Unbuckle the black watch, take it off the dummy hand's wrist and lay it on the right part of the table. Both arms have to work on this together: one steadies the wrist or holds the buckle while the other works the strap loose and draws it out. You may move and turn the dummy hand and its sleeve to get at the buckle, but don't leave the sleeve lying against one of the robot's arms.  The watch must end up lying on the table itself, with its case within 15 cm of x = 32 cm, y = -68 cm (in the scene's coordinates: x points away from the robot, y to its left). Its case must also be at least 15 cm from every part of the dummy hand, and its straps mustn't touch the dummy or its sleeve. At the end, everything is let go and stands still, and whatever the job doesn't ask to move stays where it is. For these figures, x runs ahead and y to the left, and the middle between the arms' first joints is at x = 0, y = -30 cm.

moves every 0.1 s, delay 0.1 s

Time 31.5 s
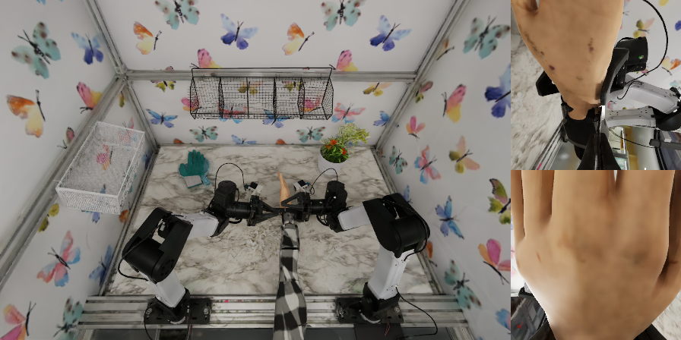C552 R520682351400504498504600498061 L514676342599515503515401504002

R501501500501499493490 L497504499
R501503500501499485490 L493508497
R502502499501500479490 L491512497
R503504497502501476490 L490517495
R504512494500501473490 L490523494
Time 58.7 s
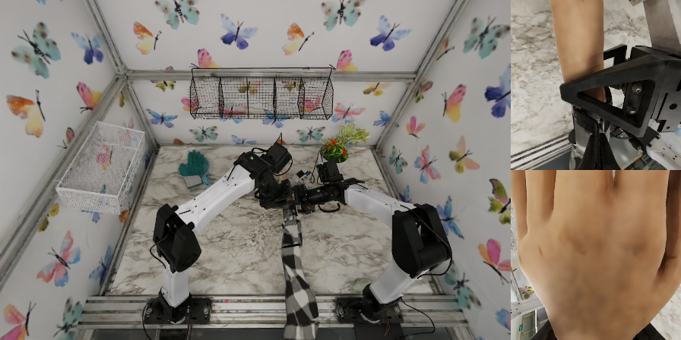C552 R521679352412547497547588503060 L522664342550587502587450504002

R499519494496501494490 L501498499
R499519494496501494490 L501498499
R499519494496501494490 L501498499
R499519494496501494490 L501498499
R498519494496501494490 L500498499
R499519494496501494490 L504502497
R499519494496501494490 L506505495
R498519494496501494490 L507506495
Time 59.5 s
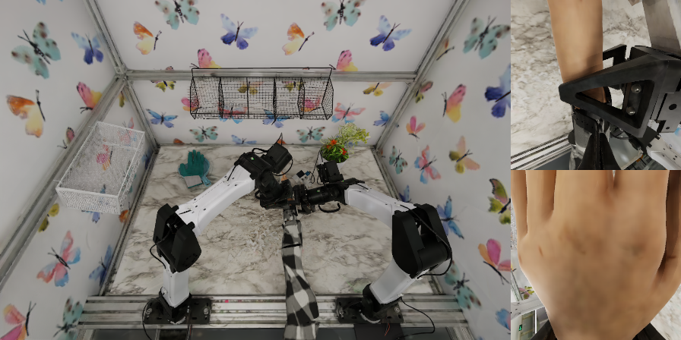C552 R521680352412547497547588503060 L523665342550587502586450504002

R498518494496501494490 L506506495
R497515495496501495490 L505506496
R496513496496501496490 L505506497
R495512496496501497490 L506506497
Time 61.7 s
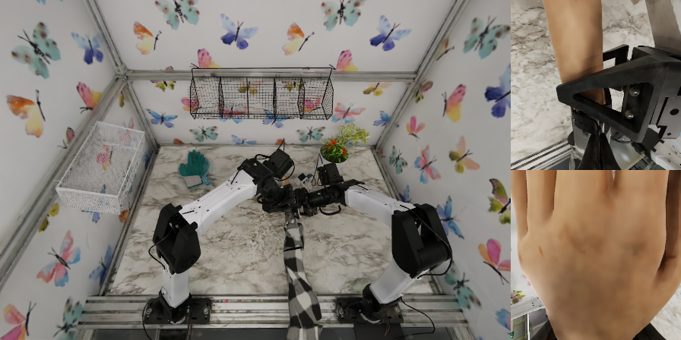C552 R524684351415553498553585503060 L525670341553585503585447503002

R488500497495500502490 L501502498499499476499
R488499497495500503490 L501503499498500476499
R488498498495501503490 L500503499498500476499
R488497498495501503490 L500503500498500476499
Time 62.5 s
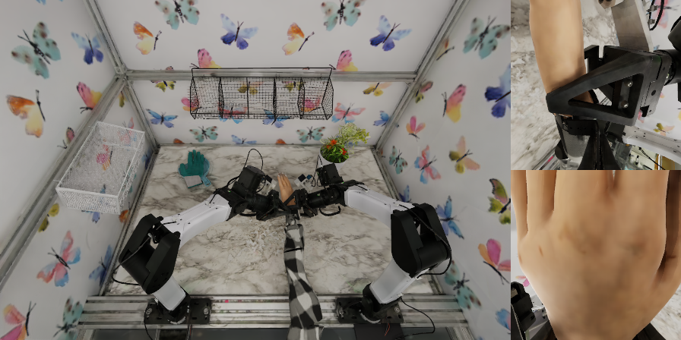C552 R524686351417555499555583504060 L524672341587548505548412501002

R487495497495500504490 L498504499497500476499
R487493498496500505490 L499503499497500483499
R488493499496500505490 L500502501497500490499
R490493500496501504490 L501502502497500496499
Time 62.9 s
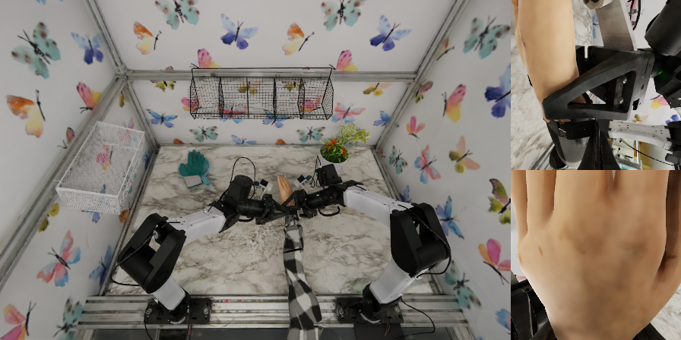C552 R523686351417555498555583502060 L523673340596528505528404502002

R490494500497501504490 L501504502
R491495501498500503490 L502506502
R491495501498500503490 L502506503
R491495501499500503490 L502506503
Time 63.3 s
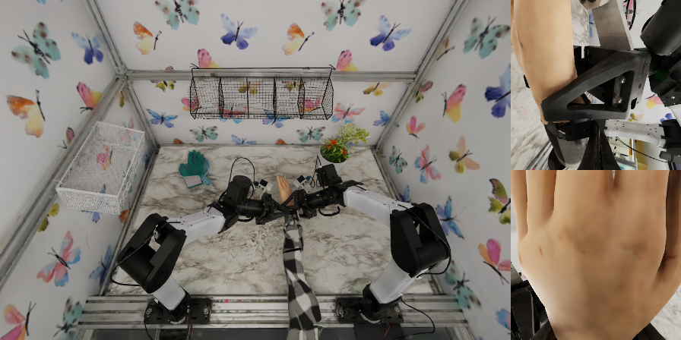C552 R523686350416554497554584501060 L523672340596527504526404504002

R491496501499500503490 L502507503
R491496501499500503490 L502507503
R491496501 L502507503
R491496501 L502507503
R491496501 L502507503
R491496501 L502507503
R491496501 L502507503
R490495501499500510490 L504507502499500498499
R489494501498500517490 L507506502499500496499
R489494501498500523490 L509508502499500495498
R489494501498500526490 L511508502499500494499
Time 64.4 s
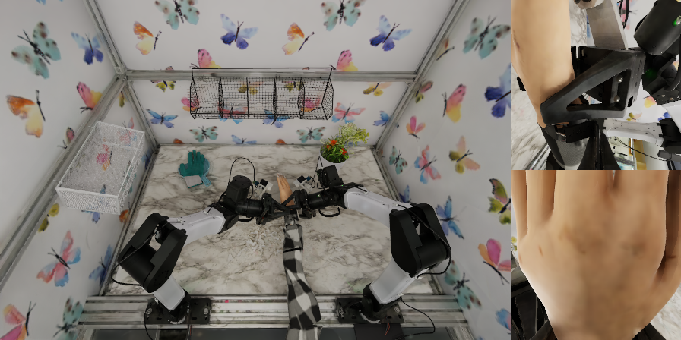C552 R523685351412547497547588500060 L523672340597524504524403503002

R489492501498499528490 L512509502499500494499
R489490501499499528490 L512508502500499494498
R489487501500498528490 L513507502500499493499
R490484501500498528490 L513506501501499493498
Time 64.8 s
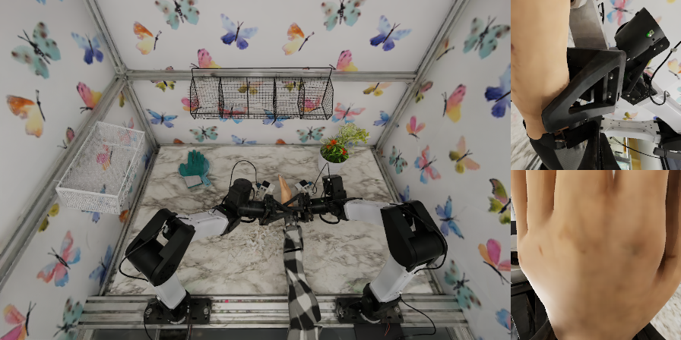C552 R523686351403523498523597498060 L525673340598519504519402505002

R491483501501498520490 L509507501501499494499
R491481500501498514490 L505507500501499496498
R492482499501498508490 L504507499
R493485498500498505490 L504509498
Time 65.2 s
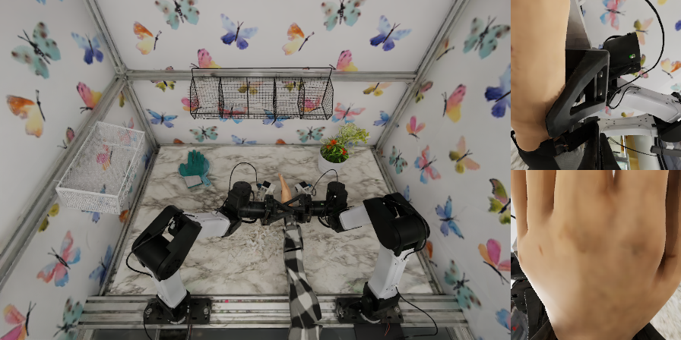C552 R522685352400505499505600500060 L526673341599513505513401502002

R494493496497498502490 L504514498496500501498
R494498495495497501490 L503518498494499503498
R494501494494497500490 L503521498493499504498
R494502494494497500490 L503521498493499504498
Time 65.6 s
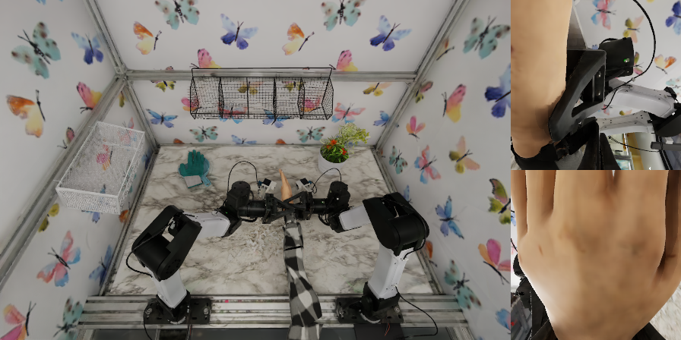C552 R522681352400502499502600504060 L526671341599510505510401497002

R494502494494497500490 L503522498493499504498
R494502494494497500490 L503522498493499504498
R494503494493497499490 L503522498492499504498
R494503494493497499490 L503523498492499505498
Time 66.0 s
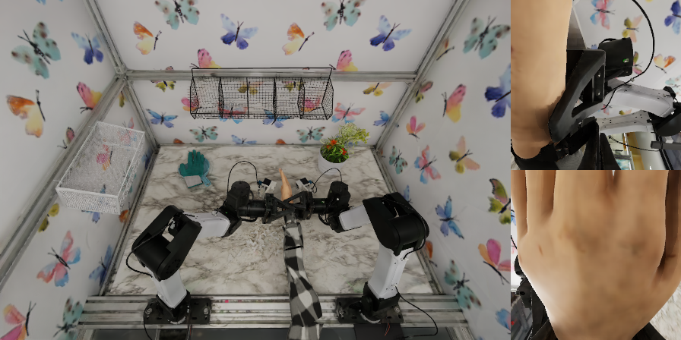C552 R522681352400502499502600505060 L526670341599509505510401497002

R494504494493497499490 L503523498492499505498
R494504494493497499490 L503523498492499505498
R494504494493497499490 L503523498492499505498
R494503494493497499490 L503523498492499505498
R500500500500500500490 L500500500500500500498
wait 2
R497500499 L500503500
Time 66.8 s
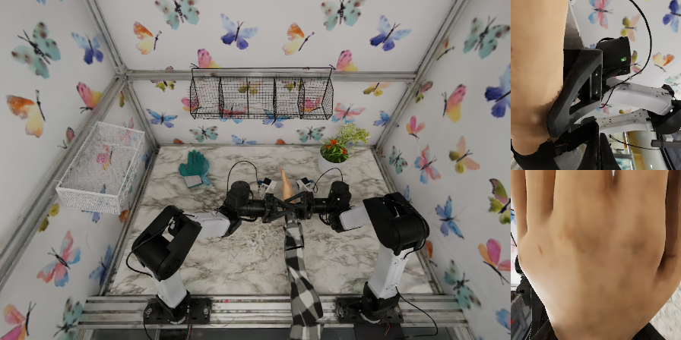C552 R523681352400501499501600506060 L526670341600509504509401495002

R497501499 L500503500
R497501499 L500504500497500501498
R497501498 L500504500497499501498
R497501499497500500490 L500507500495499502498
R497501499497500500490 L500510501492498503498
R497501499497500500490 L500511501492498503498
R497502499497500499490 L500514501489498504498
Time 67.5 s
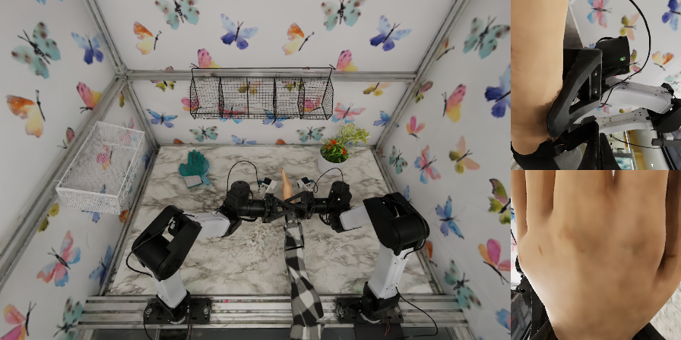C552 R523681352400501499501600508060 L526669341600508504508401494002

R497502499496500499490 L499517501487497505498
R497502499496500499490 L499518501487497505498
R497502499497500499490 L499518501487497505498
R496501499497500499490 L499518501487497505498
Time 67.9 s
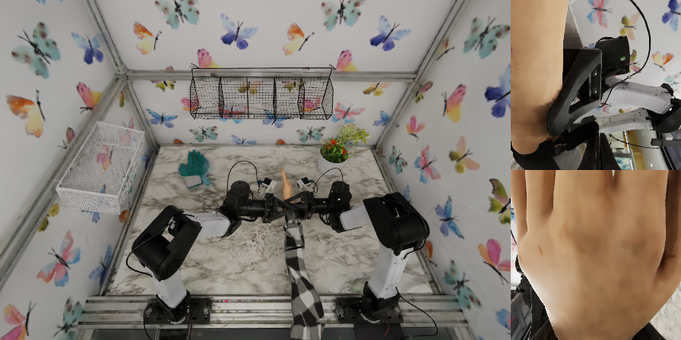C552 R523681352400501499501600507060 L526669341600508504508400495002

R496501499497500500490 L499518501488497505498
R496501499 L499518501488497505498
R496501499 L499517501488497505498
R496501499 L499517502488497505498
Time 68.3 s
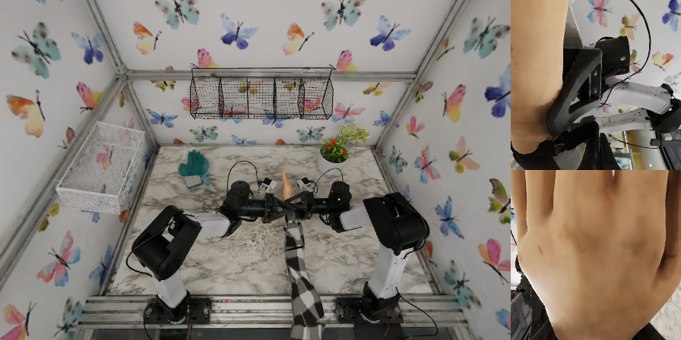C552 R523681352400501499501600507060 L526669341600508503508400496002

R496501500 L499517501489497505498
R496501500 L499517502489497505498
R496501500 L499517502490497505498
R496500500 L499517502490497505498
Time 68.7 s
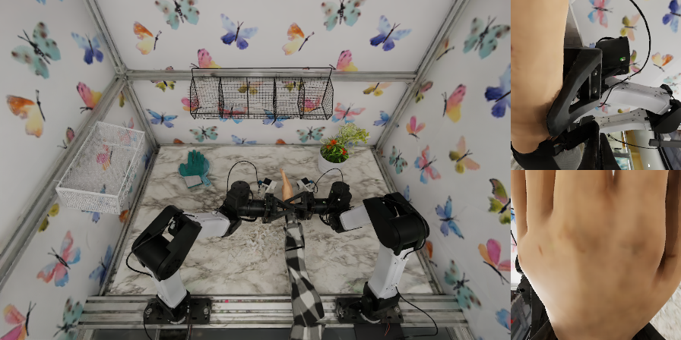C552 R523681352400501499501600506060 L526669341600508503508400497002

R496500500 L499517502490497505498
R496500500 L499517502490497505498
R496500500 L499517502490497505498
R496500500 L499517502490497505498
R496500500 L499517502490497505498
R496500500 L499517502490497505498
R496500500 L499517502490497505498
R496501500 L499517502490497505498
R496500500 L499517502490497505498
R496500500 L499517502490497505498
R496500500 L499517502490497505498
R496500500 L499517502491497505498
R496500500 L499517502491497505498
R496500500 L499517502491497505498
R496500500 L499517502491497505498
R496500500 L499517502491497505498
R496500500 L499517502491497505498
R496500500 L499517502491497505498
R496497500496499499490 L499517502491497505498
R496493499494499499490 L499517502491497505498
R496490498492498499490 L499517502491497505498
R496485498490498499490 L499516502492497505498
R496485498491498499490 L499516502493497505498
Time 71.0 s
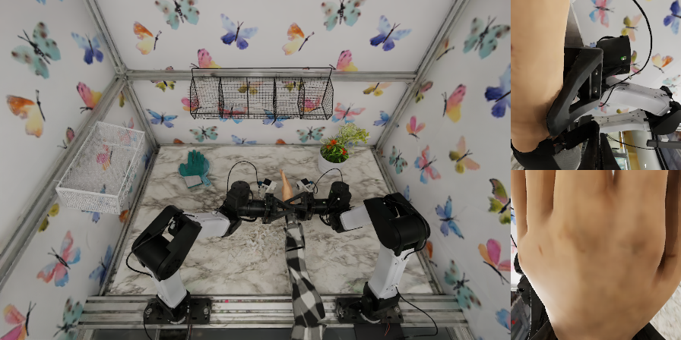C552 R523681352400502498502600503060 L526670341600509503509400500002

R496485499493498500490 L499516502494497505498
R496486500495498500490 L499516503494497505498
R496486501496498501490 L499516503495497505498
R496484501497499501490 L499515504495497504498
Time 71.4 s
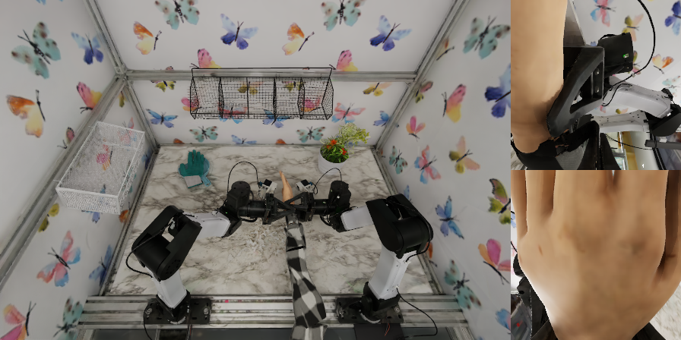C552 R523682351400504498504600499060 L527670340600509503509400502002

R496483502 L499513504496497504498
R496483502 L499512504496497504498
R497485503 L498512504497497503499
R499488503 L498511504497497503498
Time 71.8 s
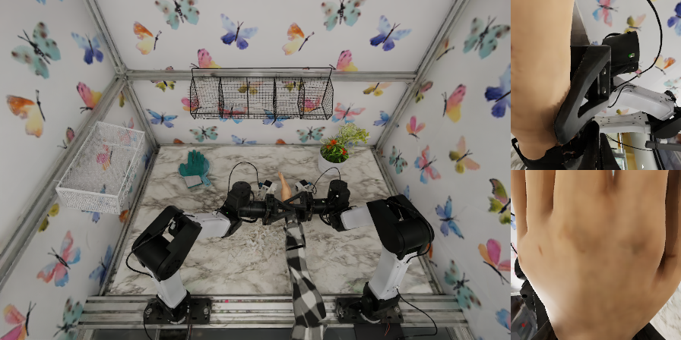C552 R522680351400504497504600495060 L527671340599510503510401503002

R500491503 L498511504497498503498
R500493503 L498511503497498503498
R500493502 L498511503497498503498
R500493502 L498511503497498503498
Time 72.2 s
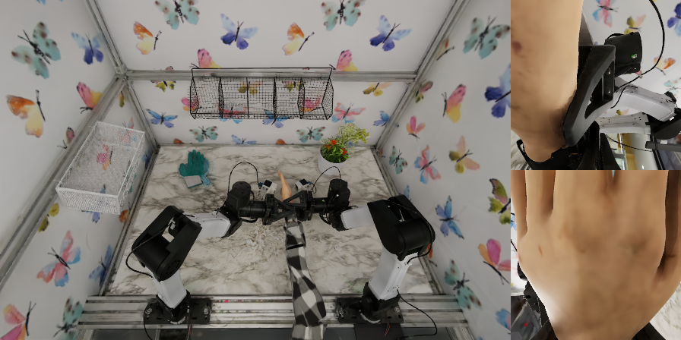C552 R522679351400503496503600494060 L527670340599510503510401503002

R500493502 L498511503497498503498
R500494502 L498511503497498503498
R500494502 L498511502497498503498
R500495502 L498511502497498503499
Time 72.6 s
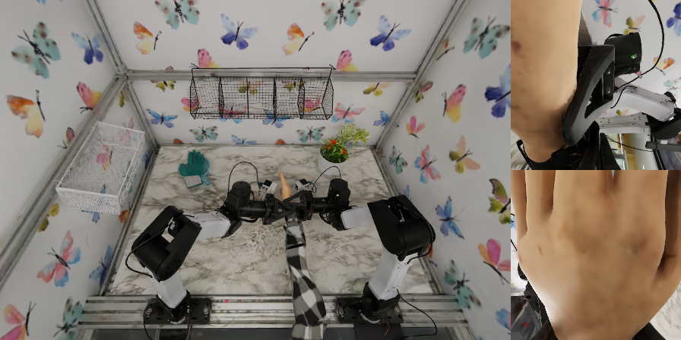C552 R522679351400503497503600494060 L527670340599510503510400502002

R500496501 L498512502496498503499
R500497501 L498513502496499503498
R500498501 L498514502495499503498
L498514502495499504498
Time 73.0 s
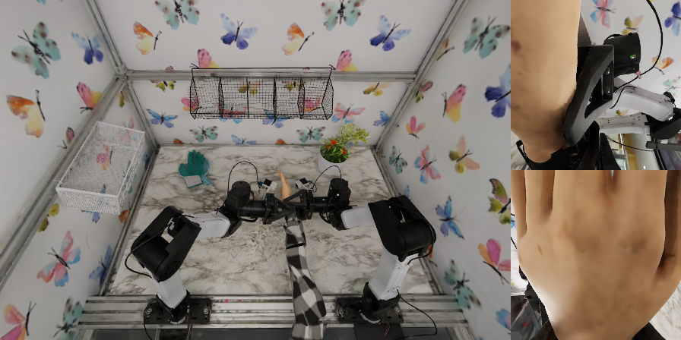C552 R522678351400503497503600495060 L527669341600509504509400501002

L498514502495499504498
R502496501 L497514502495499504498
R503494501 L495515502495499504498
R504494500 L494515502495499504498
R505495499 L492516502494499504498
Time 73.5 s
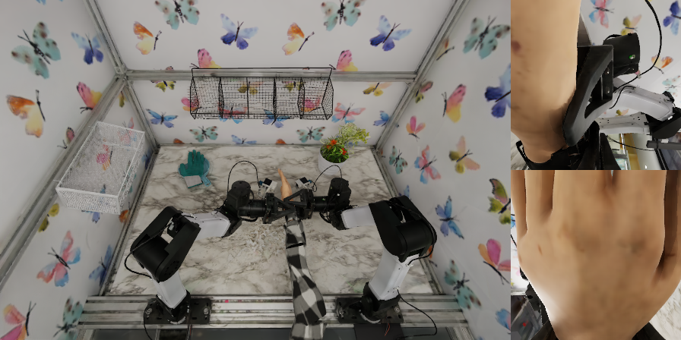C552 R522677351400503497503600496060 L527668341600509504509400499002

R506497498 L491519502493499504498
R507498497 L490521502492498505498
R508498497 L489522502492498505498
R508498496 L488523502491498506498
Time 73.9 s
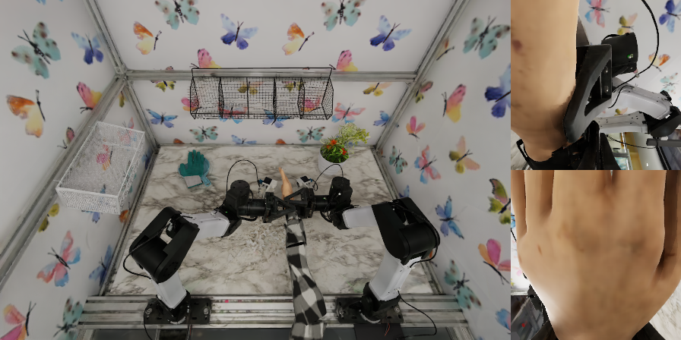C552 R522675352400503498503600496060 L527667340600507503507400497002

R507499496 L488524503490498506498
R506500496501497500490 L489524503489498506498
R505501496502497500490 L490525502488498506498
R505501496503497500490 L490525503487498506498
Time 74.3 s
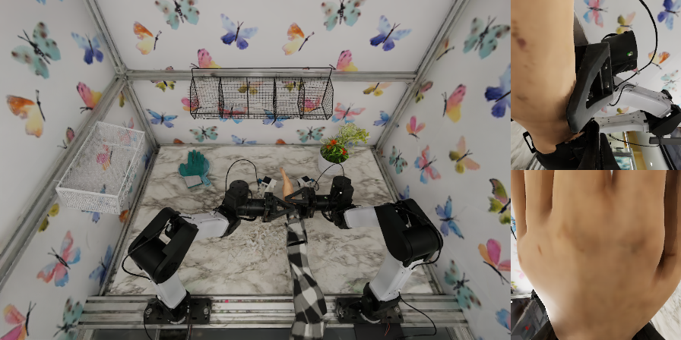C552 R523675352400503499503600493060 L526667340600507503507400494002

R505501497504497501490 L490525502487498506499
R505500497504497501490 L490525502487498506498
R505500497504498501490 L492523501488498506498
R504500497504498501490 L494521501488499505498
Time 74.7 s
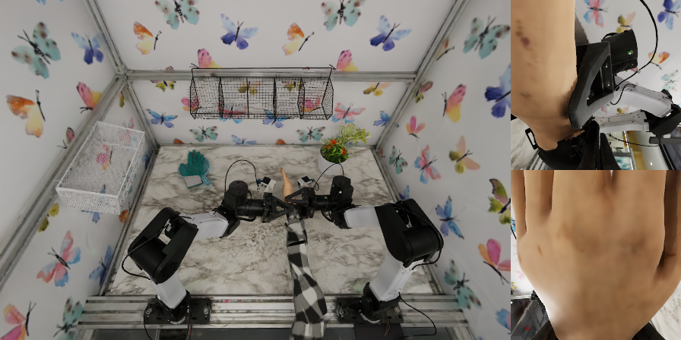C552 R523675352400504499504600493060 L525667340600507504507400494002

R503500497503497501490 L495521501489499505498
R501500496502498501490 L495520501489499505498
R499500496 L497517501491499504499
R497501495 L499513503493498503499
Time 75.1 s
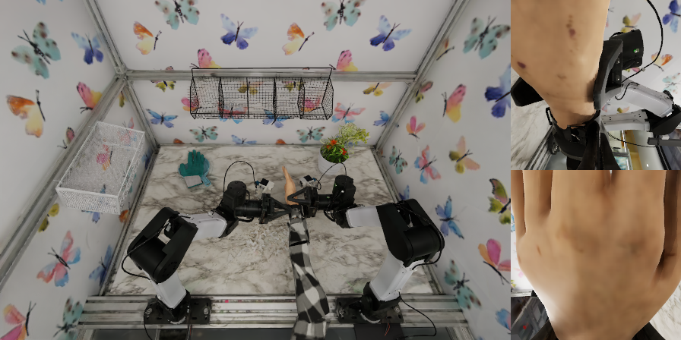C552 R525675352400503499503600496060 L524670340600509503509400499002

R496502495 L501508503496498502498
R496503496 L502503504
R496505496 L503494505503498498499
R497506496497499499490 L503484506507498496499
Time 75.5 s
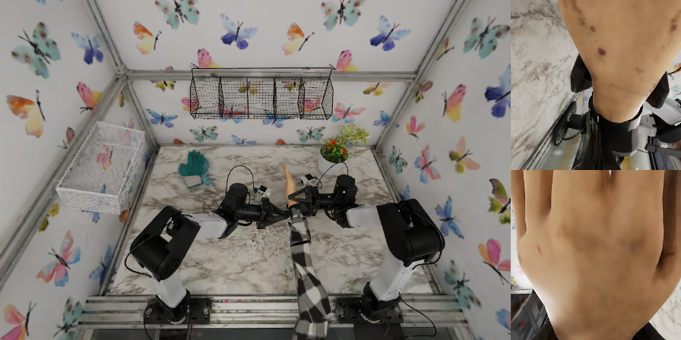C552 R526673352400502498502600498060 L523677339599517501517402511002

R498507497497499499490 L503479508509498495499
R499507498497500498490 L502479508509497495499
R500500500500500500490 L500500500500500500499
L500500500
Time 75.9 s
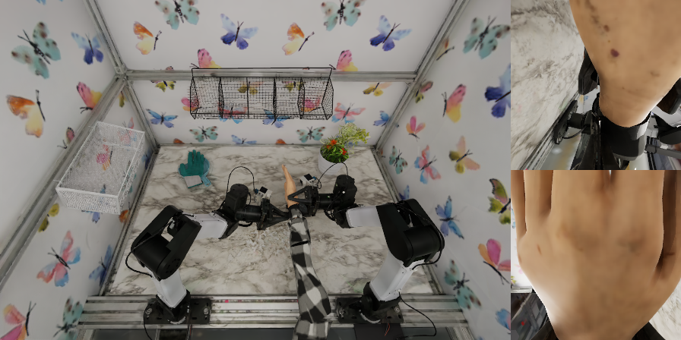C552 R525673352400502498502600498060 L523678339598517501517402512002

hold
hold
R500502500501500492490 L498502501501500501499
R500505500501500485490 L497503501502499503499
R500508500501500478490 L495505502503500504499
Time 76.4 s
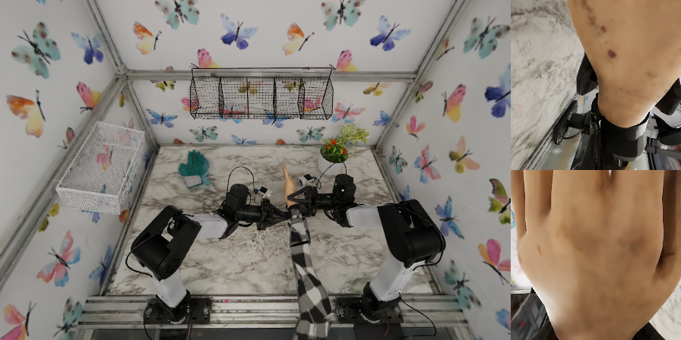C552 R525673352400504497505600498060 L523678339598518501517402512002

R502514498500501474490 L494507501503500505499
R504521495497501470490 L493510499501500506499
R506524492496501469490 L492511497501501507499
R508523490496501469490 L492510496502502506499
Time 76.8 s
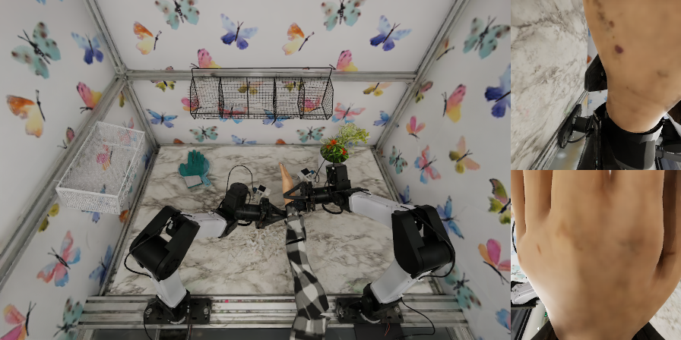C552 R522674354404526499526596503059 L522679340598521504520403509002

R510520491496501470490 L492508497503502506499
R511518492496501470490 L493506497504502505499
R511515493497500471490 L493503498504502504499
R511515494497501471490 L492503500504501504499
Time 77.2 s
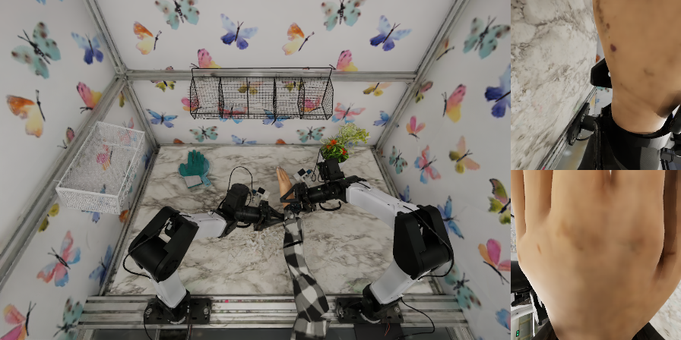C552 R522678353415553499553585503059 L521683339596526503526404508002

R512516495496501471490 L491504501504501505499
R514519495495502470490 L491506501503500505499
R515521495494502469490 L490509501502500505499
R516523495493503468490 L490510500501500504499
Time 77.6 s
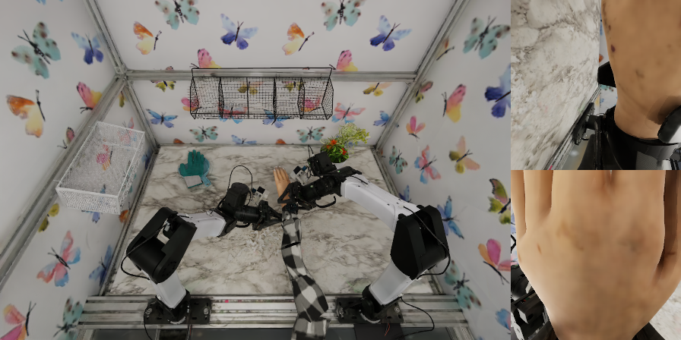C552 R521679353431572501572569506059 L520683339596529503529404504002

R517523494493503468490 L491510500501500503499
R518522494493504468490 L492511499
R520522493493504467490 L493512498
R521522493493505466490 L493514498
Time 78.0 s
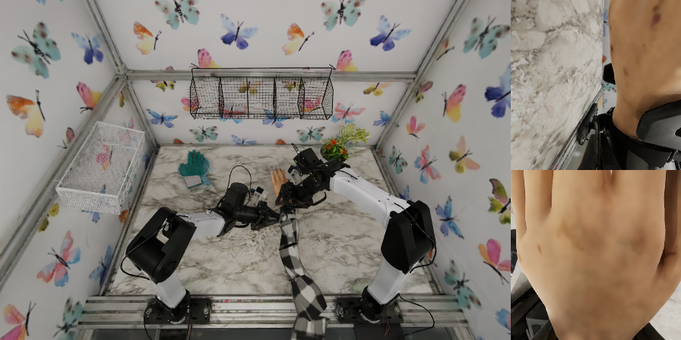C552 R520682353451587502587549507059 L519685340595530503530405503002

R523522493493505465490 L493515498
R525520494493506472490 L494513498
R526517494493506480490 L495511498
R526514493493506485490 L496508499
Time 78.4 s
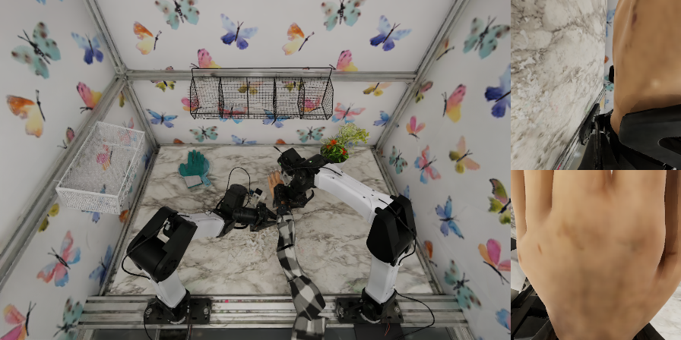C552 R519685353470595502595530507059 L518687340595531504531405503002

R524512493493505488490 L496507499
R522512493493504489490 L496508499
R521511493493504489490 L496508499
R518511493494503491490 L496507499
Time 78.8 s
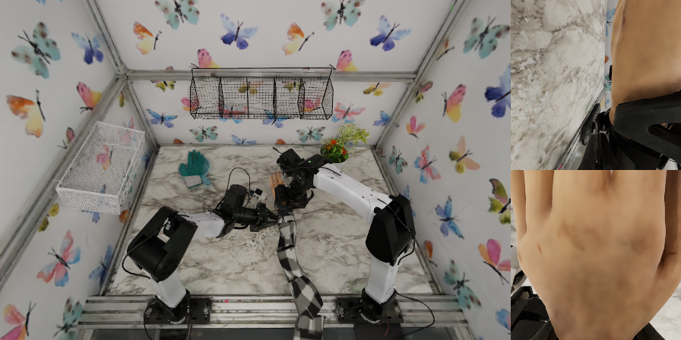C552 R521686352475597502597525505059 L518687339595531504531405502002

R515508493494503493490 L497504499
R511505494496502496490 L498501500
R508503495497501497490
R504502496
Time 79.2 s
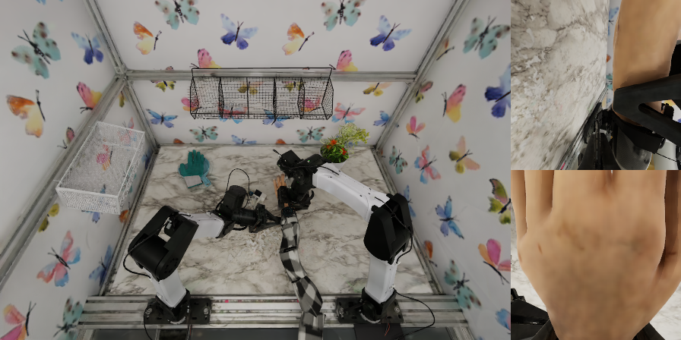C552 R524687352481598499598519502059 L517688339595532503531405502002

R501501497
R501501497
R501501497
R501501498
R501501498
R501501498
R500501498
R500501498
R500501498
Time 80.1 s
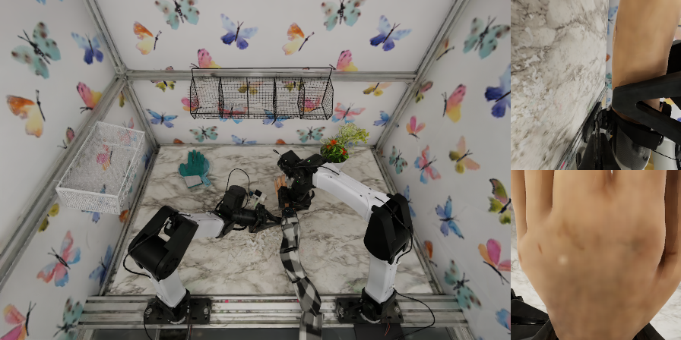C552 R524688351481598499598519501059 L517688339595531502531405502002

R500501498
R500501498
R500501498
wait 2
L500500501499499501514
L500500501499499501507
hold
R497500503 L502498497
R496500505 L503497497
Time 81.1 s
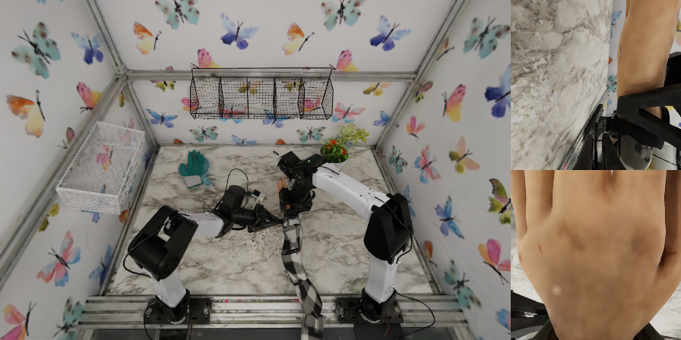C552 R526688350483599496599517501059 L516689340594533504533406504007

R496500505 L503496497
R496500505 L503496497
R496499505 L499496499
R497499504 L496496502
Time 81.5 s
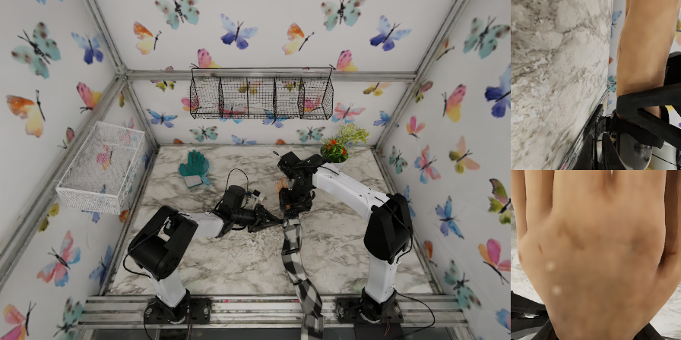C552 R526688350483599496599517501059 L516689340594533504533406504007

R497499504 L494496502
R498499503 L493496502
L491495503502502498500
L491494503502503498500
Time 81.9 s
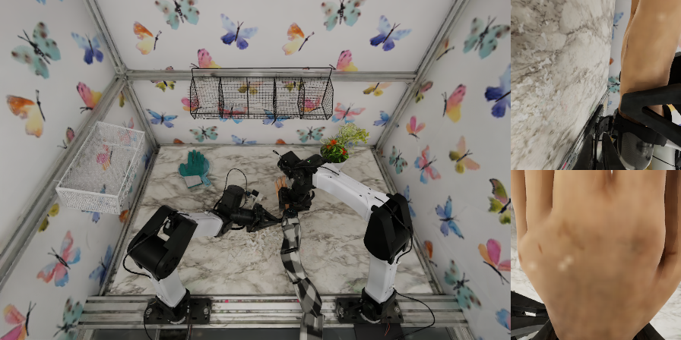C552 R525688351482598498598518501059 L515690341594534505533406506007

L494494501502503498500
L498494499502503498500
L500493498503503498500
L501493499503503498500
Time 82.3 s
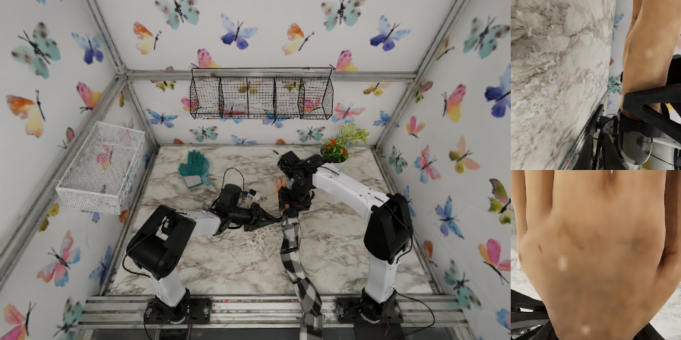C552 R525688351482598498598518502059 L513690341594534505533406506007

L501493499503503498500
L500493499502503498500
L500494500502502499500
L500494500
